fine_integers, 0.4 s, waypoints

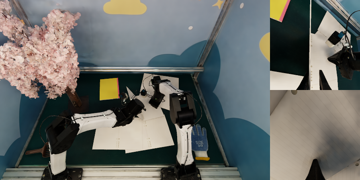R 434 -200 20, 7 12 -99, 85 -53 0, 0. L 358 -63 124, 77 -20 -61, 20 -83 51, 18. Camera -130 -63 885, 63 -1 -78, 0 -100 1
43389,-20033,1988,-26807,-14894,-1855,0,35821,-6342,12446,24415,5689,10886,1834

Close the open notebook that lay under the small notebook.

43335,-20042,3859,-26823,-14955,-1820,0,35481,-4932,11934,24628,5801,11121,0
